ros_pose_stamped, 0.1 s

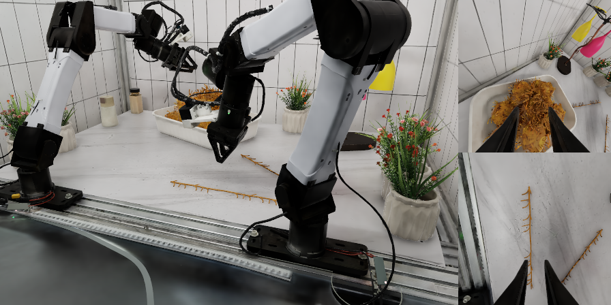R 160 -90 96, 17 27 -95, 99 -4 16, 23. L 557 171 225, 47 -72 -51, -68 -66 32, 41. Camera -503 -342 385, 87 31 -37, 34 -94 -1
right_pose: {position: {x: 0.1596, y: -0.0899, z: 0.0964}, orientation: {x: -0.703, y: -0.693, z: -0.156, w: 0.036}}
right_gripper: {position: 0.0231}
left_pose: {position: {x: 0.5573, y: 0.1713, z: 0.2250}, orientation: {x: 0.828, y: -0.264, z: 0.383, w: 0.313}}
left_gripper: {position: 0.0412}

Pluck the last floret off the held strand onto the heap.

finished: true
